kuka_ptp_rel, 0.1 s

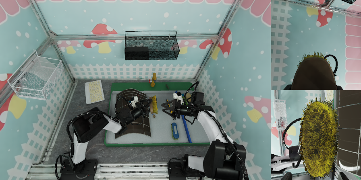R joints -6 74 51 -39 -74 26, 275 -176 239, 26 93 -25, -1 -25 -97, 57. L joints -51 115 48 79 5 -99, 322 -103 213, 56 -81 20, 1 24 97, 49. Camera -126 -7 878, 64 0 -77, 2 -100 2

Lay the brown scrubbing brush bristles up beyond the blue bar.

R: GRIP(57.1)
L: PTP_REL {A1 0.00, A2 0.06, A3 0.05, A4 -0.24, A5 0.05, A6 -0.03}
L: GRIP(38.0)
